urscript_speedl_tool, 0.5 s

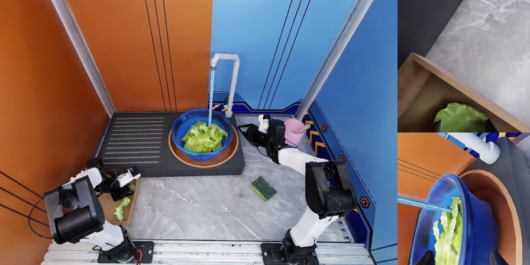R 209 691 598, -57 36 74, 58 82 4, 51. L -317 834 369, 36 89 26, 58 0 -82, 37. Camera 860, 0 76 65, 100 0 0

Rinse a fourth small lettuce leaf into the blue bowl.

speedl(in_tool([0.000, 0.000, 0.000, 0.00, 0.00, 0.00]), a=5) # right
rq_move(115) # right
speedl(in_tool([0.158, -0.012, -0.066, 0.01, 0.04, 0.00]), a=5) # left
rq_move(161) # left
